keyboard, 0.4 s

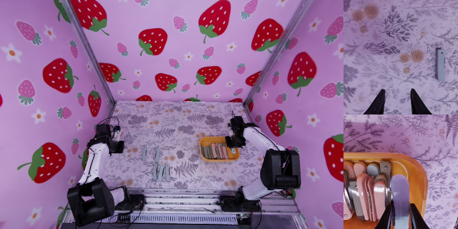R 378 807 403, 14 98 15, 99 -15 1, 24. L -312 769 368, 2 93 36, 100 -1 -2, 34. Camera 895, 0 78 63, 100 0 0

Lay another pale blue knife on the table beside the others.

R> a1 x24
